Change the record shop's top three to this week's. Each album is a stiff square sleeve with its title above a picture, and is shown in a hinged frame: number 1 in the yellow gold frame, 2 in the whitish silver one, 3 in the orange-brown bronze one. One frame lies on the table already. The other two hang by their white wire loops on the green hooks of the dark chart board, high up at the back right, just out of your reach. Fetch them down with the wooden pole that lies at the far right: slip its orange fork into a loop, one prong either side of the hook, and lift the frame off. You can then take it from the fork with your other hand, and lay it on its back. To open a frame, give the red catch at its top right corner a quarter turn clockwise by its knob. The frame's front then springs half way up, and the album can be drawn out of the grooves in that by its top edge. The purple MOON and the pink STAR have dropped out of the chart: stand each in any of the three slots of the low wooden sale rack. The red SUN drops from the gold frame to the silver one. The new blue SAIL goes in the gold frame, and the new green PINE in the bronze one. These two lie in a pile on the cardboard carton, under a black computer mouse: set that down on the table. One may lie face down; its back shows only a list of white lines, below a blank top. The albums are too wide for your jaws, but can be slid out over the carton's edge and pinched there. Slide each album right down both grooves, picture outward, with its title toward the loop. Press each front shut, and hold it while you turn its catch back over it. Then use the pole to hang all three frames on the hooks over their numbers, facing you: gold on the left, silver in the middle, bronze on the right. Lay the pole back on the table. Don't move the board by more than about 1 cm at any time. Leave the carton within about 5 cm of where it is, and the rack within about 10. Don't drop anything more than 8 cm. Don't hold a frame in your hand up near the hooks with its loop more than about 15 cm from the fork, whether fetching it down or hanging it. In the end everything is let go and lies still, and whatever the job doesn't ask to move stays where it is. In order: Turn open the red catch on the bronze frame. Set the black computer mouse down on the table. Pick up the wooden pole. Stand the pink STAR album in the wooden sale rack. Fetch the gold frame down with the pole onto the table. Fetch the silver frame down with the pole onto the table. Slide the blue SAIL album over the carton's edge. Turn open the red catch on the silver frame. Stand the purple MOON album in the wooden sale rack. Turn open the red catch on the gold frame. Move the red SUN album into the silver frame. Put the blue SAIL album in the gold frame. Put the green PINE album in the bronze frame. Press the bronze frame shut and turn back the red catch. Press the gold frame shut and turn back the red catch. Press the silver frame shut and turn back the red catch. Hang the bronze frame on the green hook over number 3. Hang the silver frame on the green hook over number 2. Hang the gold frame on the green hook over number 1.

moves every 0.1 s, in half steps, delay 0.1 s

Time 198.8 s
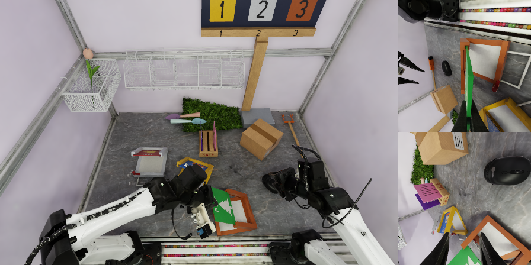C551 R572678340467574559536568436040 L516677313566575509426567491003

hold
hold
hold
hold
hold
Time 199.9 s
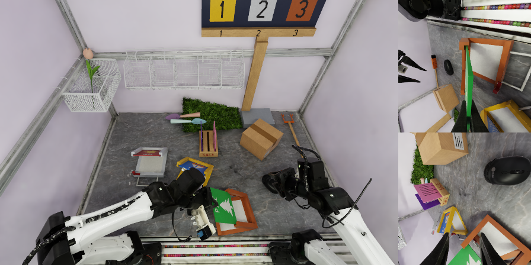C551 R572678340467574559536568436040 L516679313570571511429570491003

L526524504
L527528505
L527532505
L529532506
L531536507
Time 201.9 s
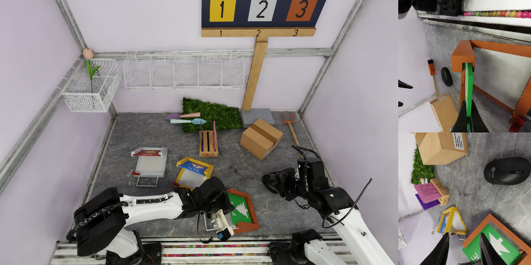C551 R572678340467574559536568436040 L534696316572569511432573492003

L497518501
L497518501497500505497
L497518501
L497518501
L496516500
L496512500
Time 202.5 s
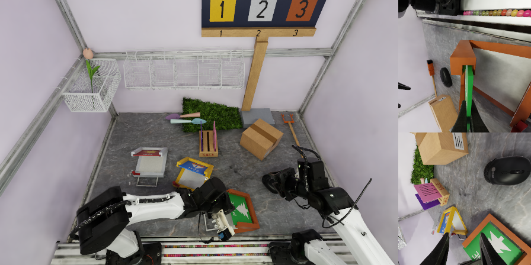C551 R572678340467574559536568436040 L534697316572569511432572492003

L494512499
L494510499
L493510496
L493510496
L493508496
L493508496
L493508496
L493508496
L495508497
L495508497
L495508497
L497506498
L497506498
L497506498
L497504498
L497504498
L497504498
L497504498
L497504498
L497504498
L497504498
L501506498
L507508500
L512510500
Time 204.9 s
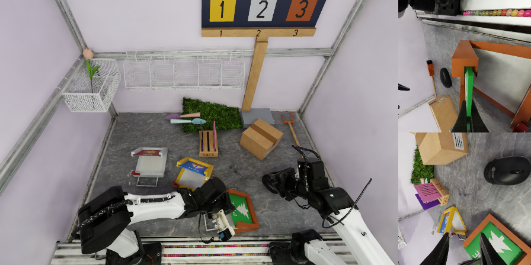C551 R572678340467574559536568436040 L535697316572569510431572492003

L512510503
L508506503
L503504502
hold
hold
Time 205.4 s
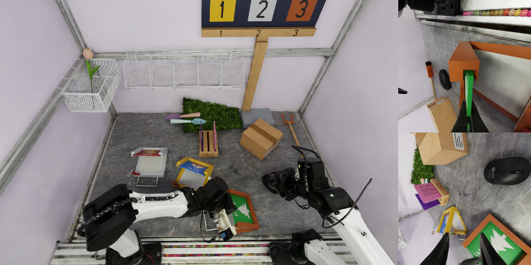C551 R572678340467574559536568436040 L536698316571570509431572492003

hold
hold
hold
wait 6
R500500500500500500460 L499500502500500500530
R500500500500500500460 L499500502500500500530
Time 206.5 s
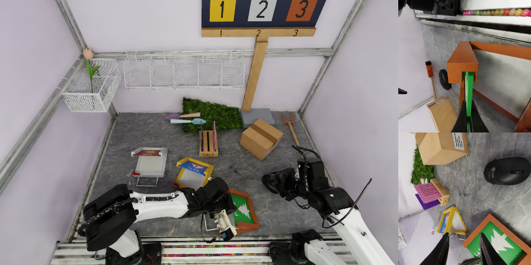C551 R572678340467574559536568436028 L536699316570571510430571491007

R500500500500500500484 L505494503502500497520
L521470508506500487500
L524464510507500485500
L524464510507500485500
R487506475498490492500 L506450506506500487500
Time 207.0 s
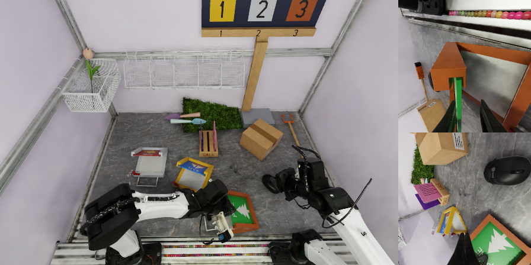C551 R572678340467574559536568436000 L533703315566575509426567490031

R476514452498478485500 L485436502505500489500
R464524428495468478500 L467424503503502495500
R469534417492466471500 L456428503500502504500
R475546414489468465500 L456446510495504523500
R482550416488470462500 L461456514492506535500
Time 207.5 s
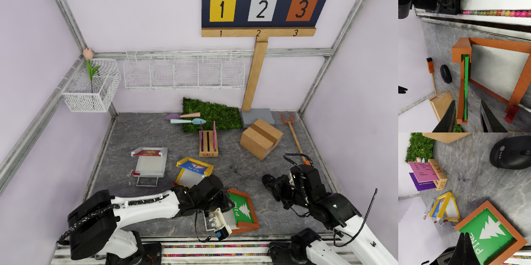C551 R564678330460574553553566447000 L530691317569572512429570491031

R488550420488474462500 L463470515491508544500
R494546423491476461500 L456492515491506553500
R495546429493478463500 L447518514488506561500
R496546434495480462500 L443524516489506564500
R502548447498486466500 L442528518489504564500
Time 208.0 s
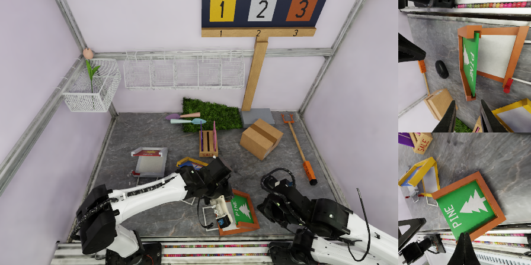C551 R554684313460584537577552464000 L528683322552585509415553492031

R506550459501492472500 L442530518490504562500
R514538481504500479500 L446526507492504547500
R519544493503504483500 L448530508491504544500
R516544501504504486500 L451528507493504542500
R514548500503502488500 L461526514493504538500
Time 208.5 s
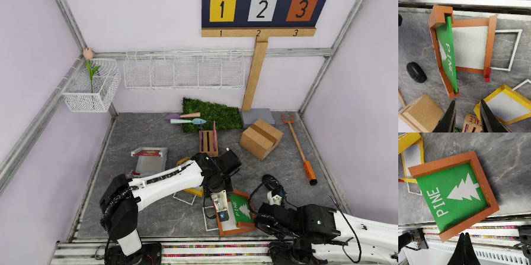C551 R552691305467589532585543470000 L523686326526596505404527491031

R509532501504500490500 L464520508494504529500
R508518503504502493500 L464520506493504526500
R507510504506502494500 L468516506494502525500
R511510505504502493500 L472518506494502525500
R513510506505502491500 L472520506494502525500
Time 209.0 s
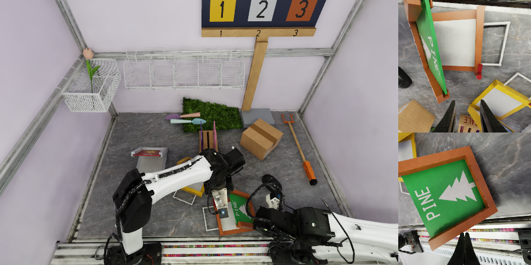C551 R552695304468589532586541471000 L521690329513599503401513492031

R514512504505502491500 L471520505495502523500
R514510504503502492500 L471518505495502523500
R511508502501500494500 L472514504495502520500
R508504503 L475510503495502516500
R507504500 L477506500494502513500
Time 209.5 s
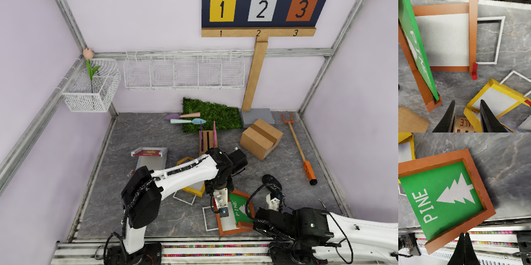C551 R553696305470589533587540471000 L520693330505600503400505492031

R506502499 L479502499495502511500
R504502498 L480502497494502510500
L482504498495502509500
L482504496495502509500
L483504497495502509500
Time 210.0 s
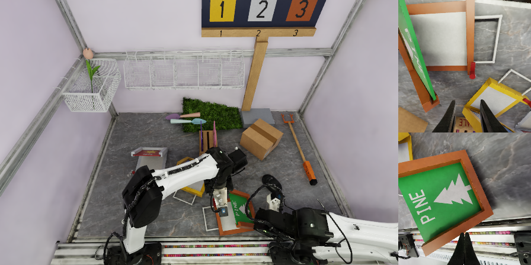C551 R553696305471590533587539471000 L519693330503600502400503492031

L490502496497502505500
L494500499
hold
hold
hold
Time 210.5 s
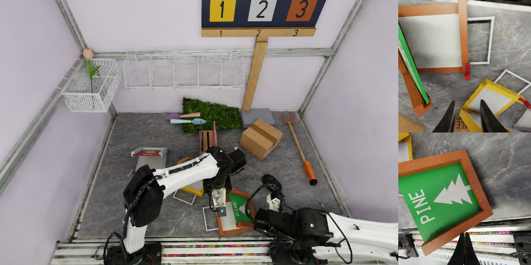C551 R553696305471590533588539471000 L517693330499600501400499493031

hold
R487512502501502498500
R476526501499502497500
R464534501
R455532500501504503500
R451524500502504508500
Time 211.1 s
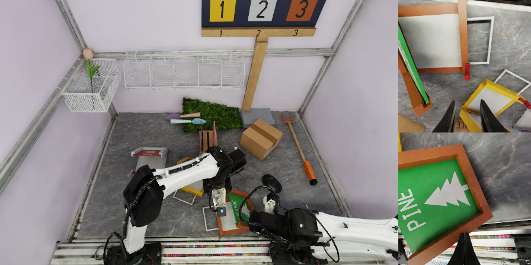C551 R552701304477592532590533471000 L517693330499600501400499493031

R449520499503504511500
R452524498500504512500
R454528498500504512500
R461528499500504512500
R465526500500504512500
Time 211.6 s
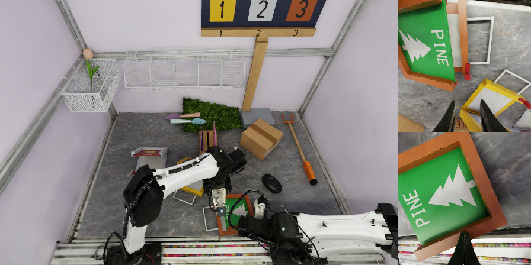C551 R545708304478592532591531472000 L517693330499600501400499493031

R471522498501504510500
R477512500499504509500
R479510499499504509500
R482510498499504509500
R485514498499504506500
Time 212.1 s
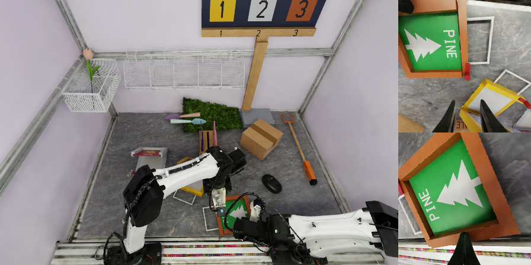C551 R542712304477592533590533471000 L517693330499600501400499493031

R487516499500502504500
R488520497
R494520494
R498520492
R502520489494502501500
